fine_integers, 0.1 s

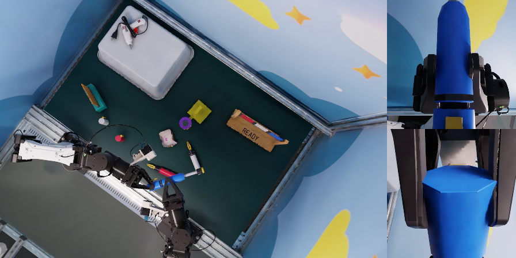R 183 -136 444, 63 78 -6, 3 5 100, 26. L 135 -99 443, 10 -99 3, 1 3 100, 27. Camera 313 -144 1471, 6 4 -100, 58 -81 0
18262,-13565,44358,6641,18866,17809,2614,13548,-9950,44326,15358,900,719,2696

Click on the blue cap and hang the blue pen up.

17966,-13475,44534,6476,18962,17921,0,14675,-10501,44142,15317,917,662,0
